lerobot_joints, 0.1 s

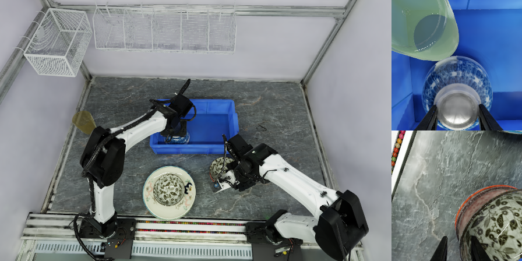R joints 37 74 50 -61 -7 -81, 163 -153 99, 0 17 -99, 88 46 8, 28. L joints -35 114 88 -47 -11 -34, 381 78 83, 32 -1 -95, 0 -100 1, 46. Camera -104 -15 930, 50 1 -86, 3 -100 1
{"right_j1.pos": 37.0, "right_j2.pos": 73.9, "right_j3.pos": 50.2, "right_j4.pos": -60.8, "right_j5.pos": -7.0, "right_j6.pos": -81.2, "right_grip.pos": 30, "left_j1.pos": -34.8, "left_j2.pos": 114.4, "left_j3.pos": 88.1, "left_j4.pos": -46.7, "left_j5.pos": -11.3, "left_j6.pos": -33.5, "left_grip.pos": 49}

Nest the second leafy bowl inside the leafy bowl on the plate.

{"right_j1.pos": 37.4, "right_j2.pos": 74.0, "right_j3.pos": 50.1, "right_j4.pos": -59.8, "right_j5.pos": -7.0, "right_j6.pos": -80.3, "right_grip.pos": 0, "left_j1.pos": -34.4, "left_j2.pos": 114.5, "left_j3.pos": 85.6, "left_j4.pos": -45.8, "left_j5.pos": -10.0, "left_j6.pos": -33.0, "left_grip.pos": 0}
